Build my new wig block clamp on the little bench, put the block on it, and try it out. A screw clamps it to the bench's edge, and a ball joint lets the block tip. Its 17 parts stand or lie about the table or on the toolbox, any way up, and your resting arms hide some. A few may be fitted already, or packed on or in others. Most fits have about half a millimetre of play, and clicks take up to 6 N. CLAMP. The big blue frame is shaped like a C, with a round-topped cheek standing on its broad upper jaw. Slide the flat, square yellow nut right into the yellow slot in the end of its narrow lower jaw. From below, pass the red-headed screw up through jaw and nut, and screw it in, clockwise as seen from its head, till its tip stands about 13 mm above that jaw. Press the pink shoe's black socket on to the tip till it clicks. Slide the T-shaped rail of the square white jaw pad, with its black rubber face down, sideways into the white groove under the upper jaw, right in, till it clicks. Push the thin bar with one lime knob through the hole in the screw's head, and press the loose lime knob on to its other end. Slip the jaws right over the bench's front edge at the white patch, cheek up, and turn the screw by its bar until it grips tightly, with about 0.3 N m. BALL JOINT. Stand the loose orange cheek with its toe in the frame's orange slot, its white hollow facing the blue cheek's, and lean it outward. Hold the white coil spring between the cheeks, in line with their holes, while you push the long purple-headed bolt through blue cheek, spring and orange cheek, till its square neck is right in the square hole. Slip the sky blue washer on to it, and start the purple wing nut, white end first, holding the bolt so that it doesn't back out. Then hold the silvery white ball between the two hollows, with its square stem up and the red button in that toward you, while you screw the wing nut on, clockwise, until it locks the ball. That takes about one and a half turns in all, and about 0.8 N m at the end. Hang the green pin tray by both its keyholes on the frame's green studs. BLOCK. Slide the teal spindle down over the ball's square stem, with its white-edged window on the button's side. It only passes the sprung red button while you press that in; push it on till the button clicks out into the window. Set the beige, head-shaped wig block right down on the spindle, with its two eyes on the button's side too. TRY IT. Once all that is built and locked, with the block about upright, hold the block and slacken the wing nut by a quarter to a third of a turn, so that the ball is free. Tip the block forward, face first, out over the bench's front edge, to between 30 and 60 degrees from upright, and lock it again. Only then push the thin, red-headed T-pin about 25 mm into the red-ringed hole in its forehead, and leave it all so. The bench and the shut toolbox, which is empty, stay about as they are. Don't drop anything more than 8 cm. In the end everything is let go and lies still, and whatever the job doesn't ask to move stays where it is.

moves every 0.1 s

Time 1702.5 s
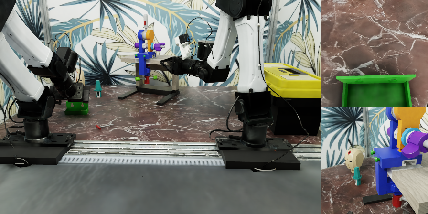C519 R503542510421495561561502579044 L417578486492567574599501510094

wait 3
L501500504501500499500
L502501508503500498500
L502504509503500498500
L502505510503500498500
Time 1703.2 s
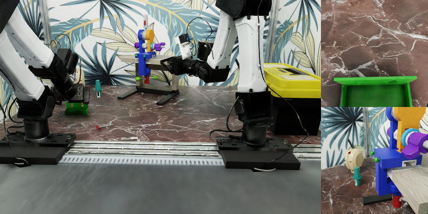C519 R503542510421495561561502579044 L417580487492568573599501511094

L502505510503501498500
L502503510503501498500
L502501509503501498500
L503501507502502499500
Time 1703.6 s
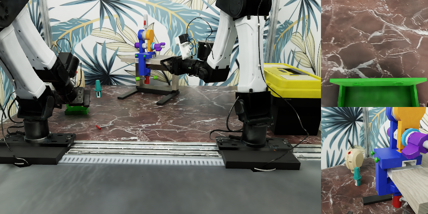C519 R503542510421495561561502579044 L416583488491568573599501512094

L503503506
L502505505501502499500
L502504504
L503500505
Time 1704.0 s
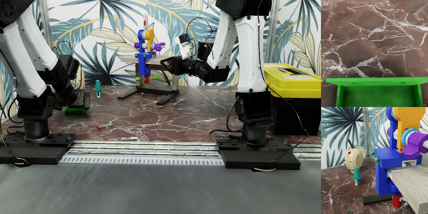C519 R503542510421495561561502579044 L416585488491569572599501511094

L504497505502502498500
L503497504
L503498503
L503498503
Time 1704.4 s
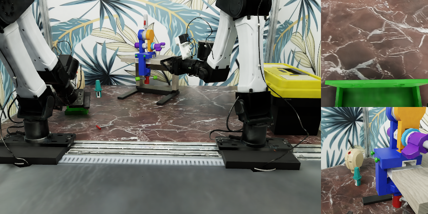C519 R503542510421495561561502579044 L416585488492568572599500511094

L503498503
L502498503
L501499502
hold
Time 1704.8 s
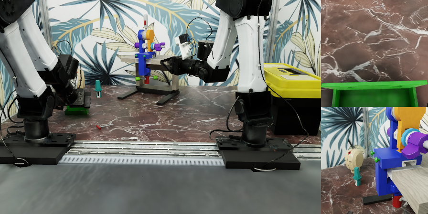C519 R503542510421495561561502579044 L417584489493568573600499510094

hold
hold
L500499503501499500500
L500499505503499500500
L500501505
